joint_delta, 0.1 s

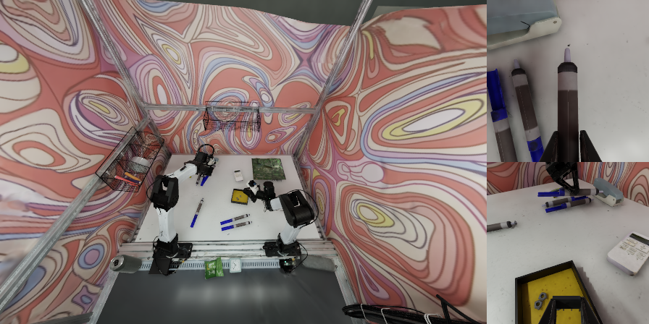R joints 15 98 28 43 -44 -18, 329 -100 88, 45 83 -33, 87 -49 -3, 24. L joints -14 119 90 -30 3 5, 497 163 81, 48 -18 -86, -35 -94 0, 18. Camera -135 -55 921, 66 -3 -75, -2 -100 3

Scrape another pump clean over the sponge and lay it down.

R500500507498500499476 L498558488600423372482
